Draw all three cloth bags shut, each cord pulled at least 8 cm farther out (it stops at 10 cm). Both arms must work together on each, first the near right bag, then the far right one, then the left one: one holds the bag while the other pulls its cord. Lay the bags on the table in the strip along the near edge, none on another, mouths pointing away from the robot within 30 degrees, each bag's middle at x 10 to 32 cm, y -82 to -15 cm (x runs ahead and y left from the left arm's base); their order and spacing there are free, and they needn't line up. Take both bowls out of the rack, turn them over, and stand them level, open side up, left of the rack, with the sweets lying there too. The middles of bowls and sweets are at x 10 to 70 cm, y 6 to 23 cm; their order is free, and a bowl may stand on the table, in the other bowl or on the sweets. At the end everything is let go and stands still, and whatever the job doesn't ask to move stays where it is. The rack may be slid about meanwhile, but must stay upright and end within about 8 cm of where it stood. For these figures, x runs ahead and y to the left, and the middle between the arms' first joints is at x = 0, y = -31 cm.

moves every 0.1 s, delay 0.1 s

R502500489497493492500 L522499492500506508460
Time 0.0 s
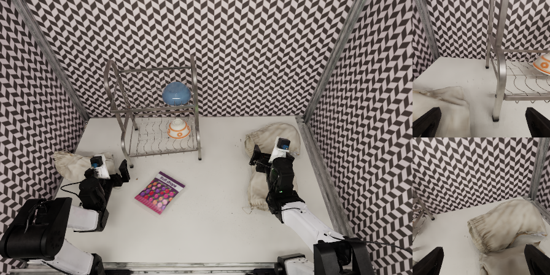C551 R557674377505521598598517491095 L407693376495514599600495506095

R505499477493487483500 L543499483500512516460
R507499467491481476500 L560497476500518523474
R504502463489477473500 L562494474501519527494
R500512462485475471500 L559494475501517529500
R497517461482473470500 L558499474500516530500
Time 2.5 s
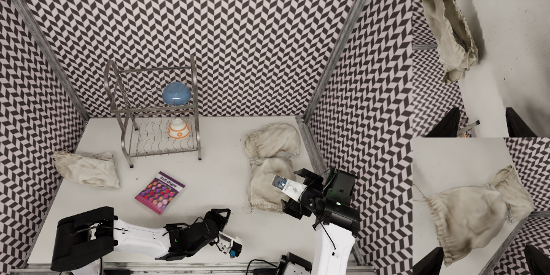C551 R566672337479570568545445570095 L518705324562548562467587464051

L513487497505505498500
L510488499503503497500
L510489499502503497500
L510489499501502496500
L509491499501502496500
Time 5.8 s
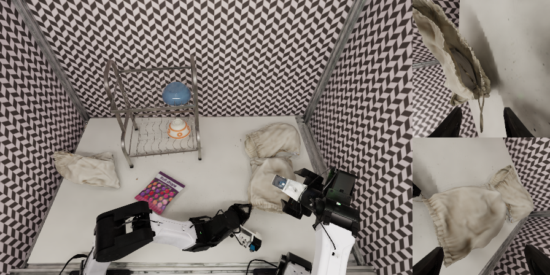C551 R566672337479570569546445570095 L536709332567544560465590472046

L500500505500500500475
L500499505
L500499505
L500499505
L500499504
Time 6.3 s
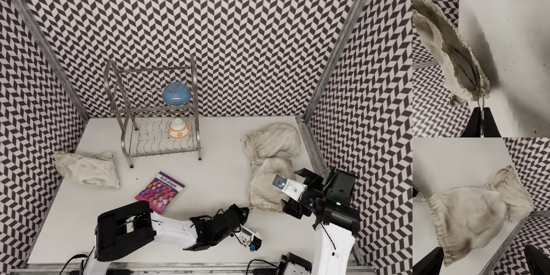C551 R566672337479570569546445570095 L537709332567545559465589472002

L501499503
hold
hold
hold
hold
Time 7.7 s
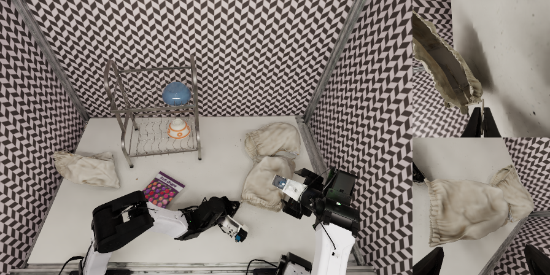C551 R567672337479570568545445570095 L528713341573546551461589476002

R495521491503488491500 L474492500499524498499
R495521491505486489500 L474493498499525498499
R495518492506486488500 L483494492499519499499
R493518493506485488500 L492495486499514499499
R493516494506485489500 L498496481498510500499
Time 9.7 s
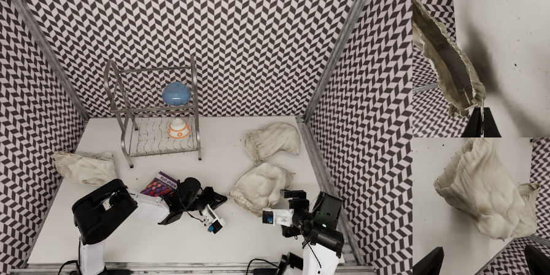C551 R563691330477570567503431573095 L518711344585544529458590487002

R497499500
R498499499
hold
hold
hold
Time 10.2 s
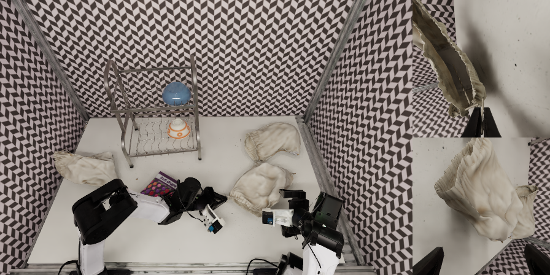C551 R563691330476569568502430572095 L518711344585544529458590486002

hold
R492510504499505501500
R484519509499509501500
R483524515500508499500
R494520522501511497500
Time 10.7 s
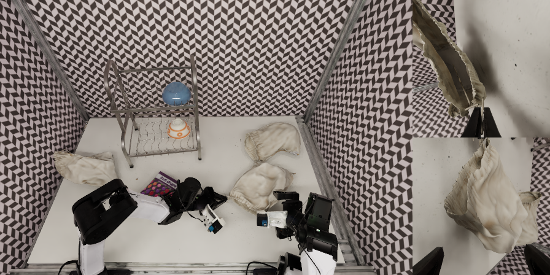C551 R556695329472570566500432573095 L518711344585544529458590486002

R508508522503513496500
R511504524505509495500
R509504523506504494500
R505507521505499494500
R503505516504499495500
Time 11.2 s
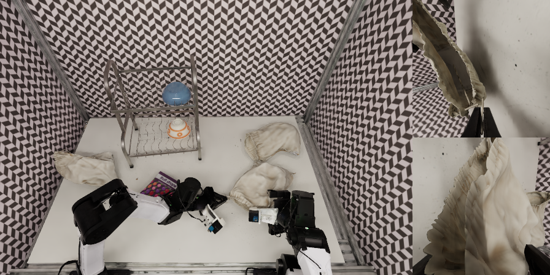C551 R555701335477570567501431573095 L518711344585544529458590486002

R503504513503498495500
R502504511503498495500
R501505511503497494500
R501505511503497495500
R501506510502497495500
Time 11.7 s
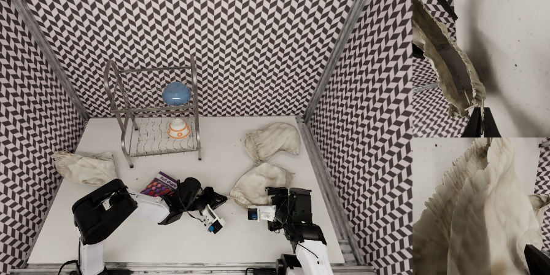C551 R555704339477570568496430571095 L518711344585544529458590486002

R501506510502497495500
R501504507502497496500
R500503505501498496495
R500502503501499497495
R500501502500500498490
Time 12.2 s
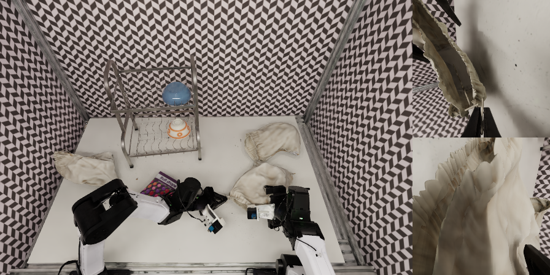C551 R555705341477569568492429570094 L518711344585544529458590486002

R501501501500500498490
R501502501500501498490
R502503500499501498490
R502503500499501499490
R502504499498501499490
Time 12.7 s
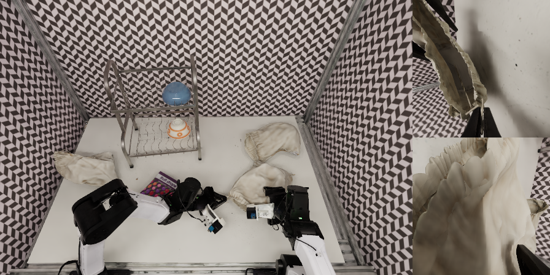C551 R555704342477568569490427568075 L518711344585544529458590486002

R502504498498501500490
R502504497498501500490
R501504497498501500490
R501504497498501500495
R501503497498501500495
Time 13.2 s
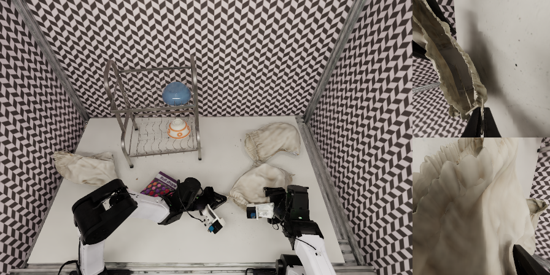C551 R555704342477568570490427568068 L518711344585544529458590487002

R501504497498501500495
R501504497498501500505
R501503497
R501504497
R500503497
R501502498
R501502498
R500502498
R500502498
R500502498
R500502498
R500502499
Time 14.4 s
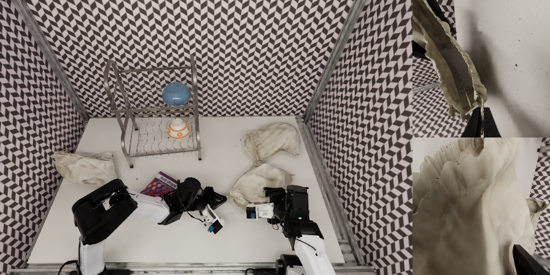C551 R555704342478568570490427568068 L518711344585544529458590486002

R500502499
R500502499
R500502499
R500502499
R500502499
R501502499
R500502499
R500502499
R500502499
R500502499
R500502499
R500502499 L492498493
R500502499 L485495486
R500502499 L478493480
R502501499 L477491477
L479491475497501500499
R502501500 L478499471498503502499
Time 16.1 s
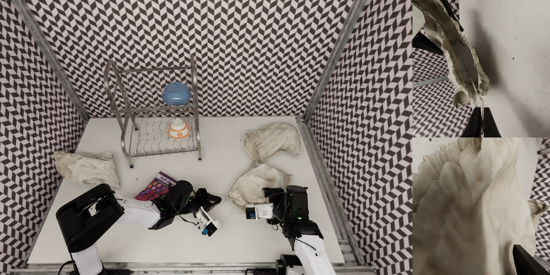C551 R554705342476568569490427568069 L511706340585542532461591485002

R504501501 L478500473500504503499
R507500502500502497500 L479500476501504503499
R510500502501504496500 L482501481502504504499
R513501503501505495500 L487504486503504504499
R516501504501506493500 L488506488504504505499
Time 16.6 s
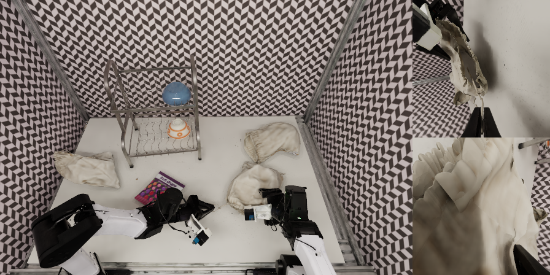C551 R550704341469568567490428568070 L505703332586542530463591481002

R517502504501506492500 L488508488505504505499
R518502504501506492500 L486509487505504505499
R520502505501507492505 L488509490505504506499
R521502505501508491500 L488510491506504506499
R523502505501508490500 L487511490506504507499
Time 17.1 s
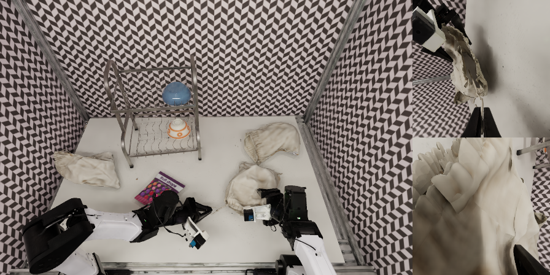C551 R548704340466567566491428569070 L503701329586541530464591480002

R523502506501508490500 L486512489506504507499
R523502506502509490500 L486513490506504507499
R524502506502509490500 L488514492505504507499
R524501506502509490500 L490515493505504507499
R524501507502509490500 L491515494504504507499
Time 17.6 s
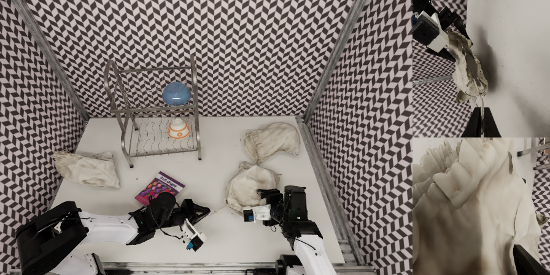C551 R548705340465567565490428569069 L501700328587540530464592481002

R524501507502509490500 L491515494504504507499
R524501507502510490500 L492515494504504507499
R524501507502510490500 L492515494504504507499
R524501507502510490500 L492515494504504507499
R524501507502510490500 L492515494504504507499
R524501507502510490500 L492515494504504507499
R524501507502510490500 L492515494504504507499
R524501507502510490500 L492515494504504507499
R524501507502510490500 L492515494504504507499
R524501507502510490500 L492515494504504507499
R524501507502510490500 L484512489504504507499
R525501507502510490500 L478510485504504507499
R525501507502510490500 L475510483503504507499
R525500508502510490505 L477514484501503508499
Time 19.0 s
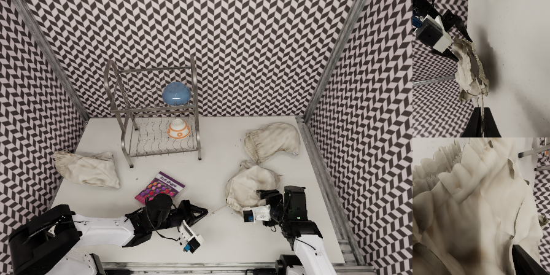C551 R548705340464568564490429569066 L499698326587538531465592486002

R526500509503510490500 L479518486499502508499
R526499509503511489505 L480520488498501508499
R527500509503511489505 L482521491497500508499
R528500509503511489500 L483522492497500508499
R530500510503512488505 L482523492497500508499
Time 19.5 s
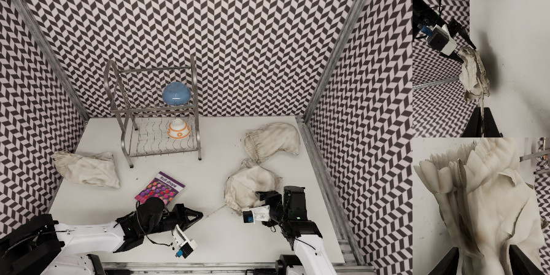C551 R546705339462567563489429569059 L495696323588537530465593490002

R531501510503513488500 L480523490496500509499
R533501510503514487505 L480523491496499509499
R535501511503515486500 L482525492496499509499
R537502512503516485505 L485526493496499509499
R539502513503517485500 L486525495496499509499
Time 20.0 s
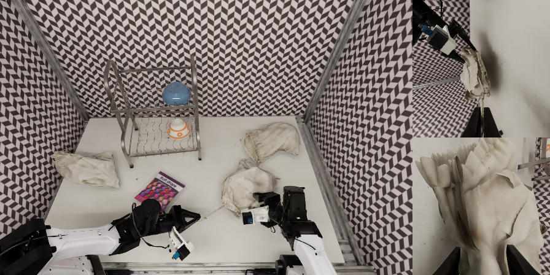C551 R544704339457566562489428569053 L493696321588536530465593491002

R539502513503517485505 L487524495495499508499
R539502513503517485500 L487525495495499508499
R539502513503517485505 L487524495495499508499
R539503513503517485500 L487524496495499508499
R540503512503517484500 L487524496495499508499
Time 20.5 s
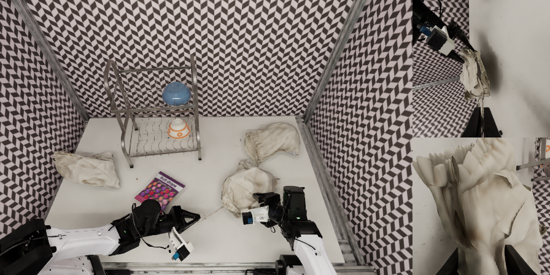C551 R544704339457566562489428569049 L493696321588537529465593491002

R540503512503517484500 L487524496495499508499
R540503513503517484500 L487524496495499508499
R540503512503517484500 L487524496495499508499
R540503513503517484500 L487524496495499508499
R540503513503517485505 L487524496495499508499
R540503512503517485500 L500500500500500500499
R540503513503517484500
R540503512503517484500
R540503513503517484500
R540503513503517484500 L499501500500500500539
R540503513503517484500 L499501500500500500539
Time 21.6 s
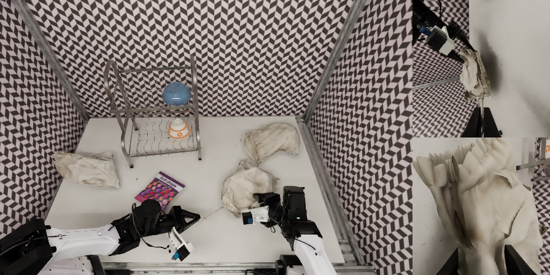C551 R545704339458566562489428569049 L493696321588537530465593490008

R535502511503515486500 L499501500500500501525
R517498506503507492500
R507496504503502497500
R503495504503500498500
R502495504503500498500
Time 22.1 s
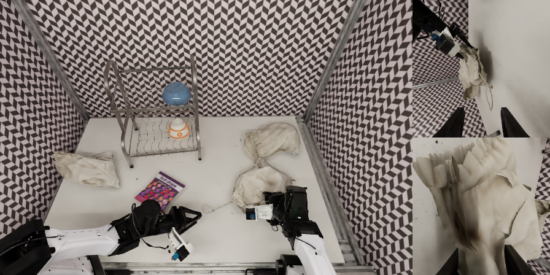C551 R554706341476570567491430570049 L493697321588537529464593489039

R501495503503499499500
R500495503503499499500
R498495503503498500500 L488494497
R497496503502498500500 L474488492
R496496502502497501500 L465483490499498499500
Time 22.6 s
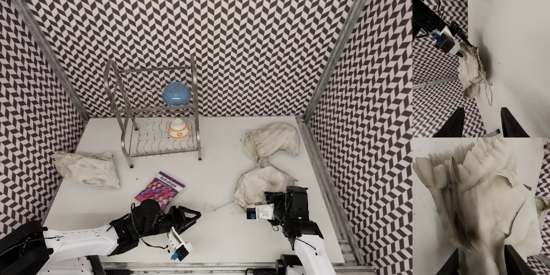C551 R555706341479570568491430570049 L492696321588538530464593489039

R496496502502497501500 L464486487494497499500
R496496502502498501500 L471492493485491500500
R496496502 L477496498477486500500
R497496502 L481494505470480499500
R497497502 L483484513468474497500
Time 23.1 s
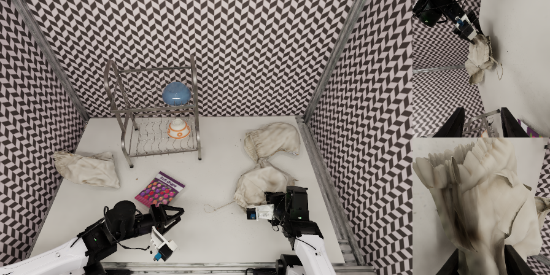C551 R555706341479571568490430570049 L479685320586534538472594480040

R497497502 L483475516468471494500
R498497502 L482476517468469493500
R499497502 L481479516468469494500
R499498502 L481480515468469494500
R498498502 L486488510476477496500
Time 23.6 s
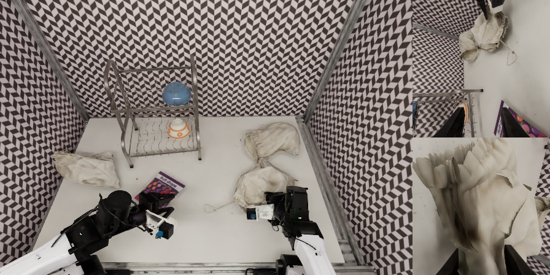C551 R555706341479571568490430570049 L473675325575541552491584446040

R498498502 L491497505484485497500
R498498502 L495508500490492500500
R499497502 L498506499494496500500
R499498502 L500501500497498500500
R499498501
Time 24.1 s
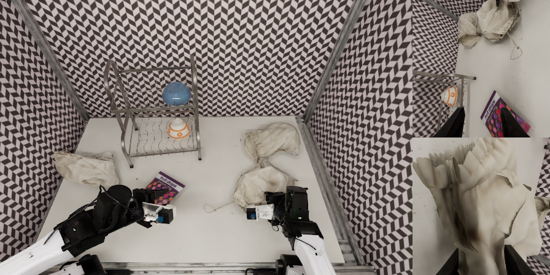C551 R555706341479571568490430570049 L469672328566549557506572431040

R499498501 L502497500
R499498501 L502495500
L502493500
L501494501
L501496501
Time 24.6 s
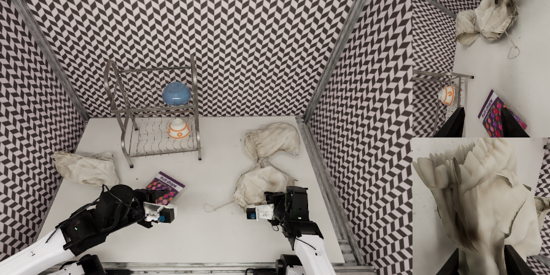C551 R555706341479570568490429570049 L470672328565551557506571430040

hold
hold
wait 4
R500500500500500500490
R500500500
hold
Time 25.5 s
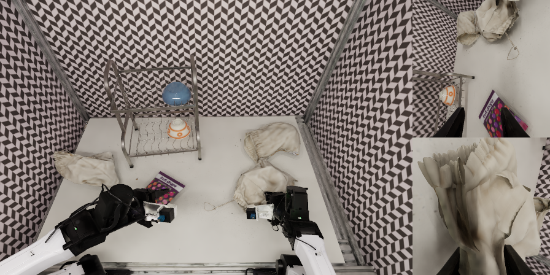C551 R555706341478570568490429570048 L470672328565550557506571430040

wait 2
R501496498500510500490
R502492495500520500490
R504490492499530500490
R512487493500537499490
R520485496501542498490
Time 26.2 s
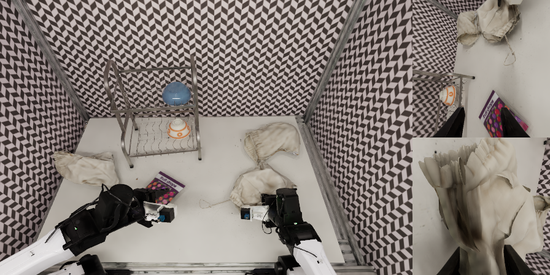C551 R551705338485571568499431572048 L470672328565550557506571430040

R524480497503545498490
R526478498504546497490
R526476499506545497490
R529474498507547496490
R530472497509548496490
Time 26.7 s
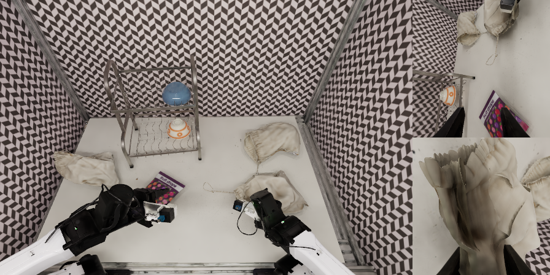C551 R552704334514576564527435571047 L470672328565550557506571430040

R532472496510547496490
R533473495510546495490
R535477498510544494490
R535480501509543493490
R534483506508540492490
